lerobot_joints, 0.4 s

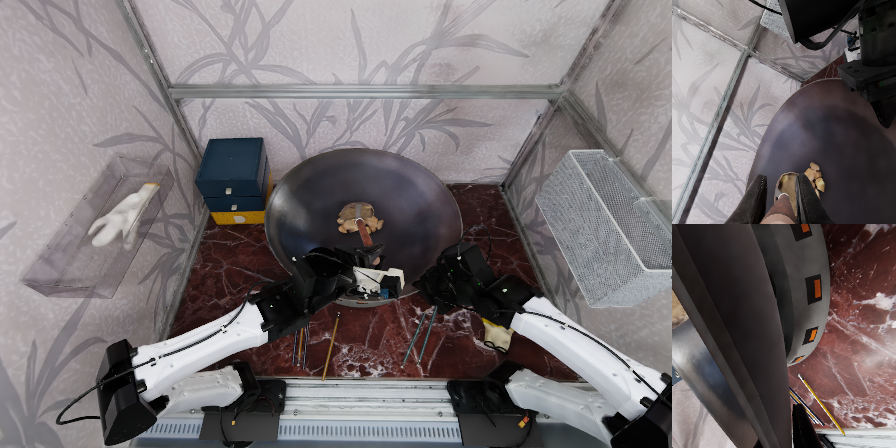R joints 34 59 44 -37 -9 94, 227 -127 163, 43 46 -77, -70 -36 -61, 6. L joints -56 63 51 1 -7 58, 226 -14 321, 63 -75 -20, -49 -19 -85, 19. Camera -117 70 881, 60 1 -80, 1 -100 -1
{"right_j1.pos": 33.9, "right_j2.pos": 59.1, "right_j3.pos": 44.4, "right_j4.pos": -37.2, "right_j5.pos": -8.8, "right_j6.pos": 94.3, "right_grip.pos": 7, "left_j1.pos": -56.2, "left_j2.pos": 63.0, "left_j3.pos": 51.0, "left_j4.pos": 1.1, "left_j5.pos": -7.4, "left_j6.pos": 58.5, "left_grip.pos": 22}

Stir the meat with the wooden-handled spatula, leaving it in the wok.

{"right_j1.pos": 33.9, "right_j2.pos": 59.0, "right_j3.pos": 44.4, "right_j4.pos": -37.3, "right_j5.pos": -9.0, "right_j6.pos": 94.4, "right_grip.pos": 0, "left_j1.pos": -47.0, "left_j2.pos": 66.7, "left_j3.pos": 53.9, "left_j4.pos": 2.3, "left_j5.pos": 8.8, "left_j6.pos": 61.1, "left_grip.pos": 0}
